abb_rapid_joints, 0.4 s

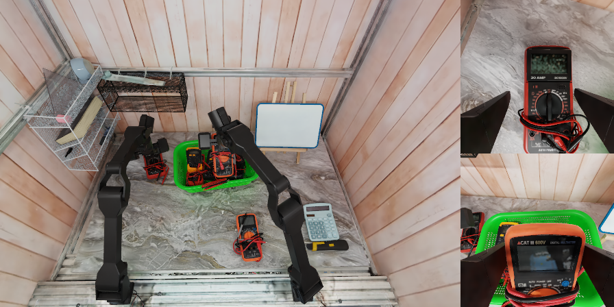R joints 33 123 129 -56 12 22, 485 -32 243, 65 18 -74, 15 -98 -10, 76. L joints -3 141 129 -59 -13 -22, 556 316 74, 34 21 -92, 38 -92 -7, 86. Camera -116 -59 907, 63 -1 -78, -1 -100 0
T_ROB_R: MoveAbsJ [33.1,123.0,129.2,-55.6,12.0,21.7], vmax, fine, tool0;
T_ROB_R: g_MoveTo 76.3;
T_ROB_L: MoveAbsJ [-2.7,140.6,129.2,-58.9,-13.1,-22.0], vmax, fine, tool0;
T_ROB_L: g_MoveTo 85.6;

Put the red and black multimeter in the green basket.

T_ROB_R: MoveAbsJ [32.8,123.5,127.9,-53.9,11.4,21.3], vmax, fine, tool0;
T_ROB_R: g_MoveTo 36.1;
T_ROB_L: MoveAbsJ [-2.9,139.4,124.4,-53.8,-13.0,-21.7], vmax, fine, tool0;
